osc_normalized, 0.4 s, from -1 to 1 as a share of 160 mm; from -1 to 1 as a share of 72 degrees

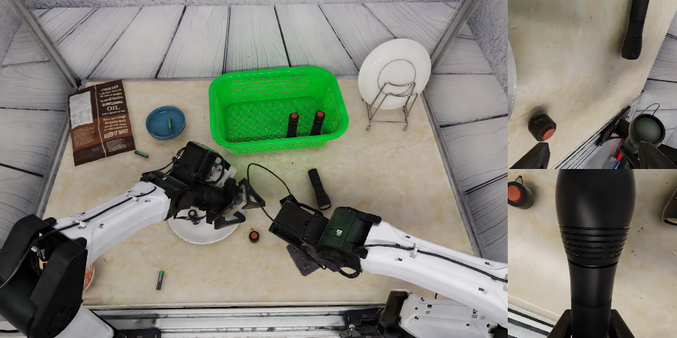R 157 -134 101, 24 1 -97, 41 -91 9, 27. L 261 -12 95, -8 -77 -63, 14 -64 76, 67. Camera -24 -5 800, 49 -3 -87, -8 -100 -1

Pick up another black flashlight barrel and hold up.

[0.129, 0.130, 0.136, -0.151, -0.082, 0.500, 1.00, -0.094, 0.160, 0.109, -0.221, -0.411, -0.187, -0.58]
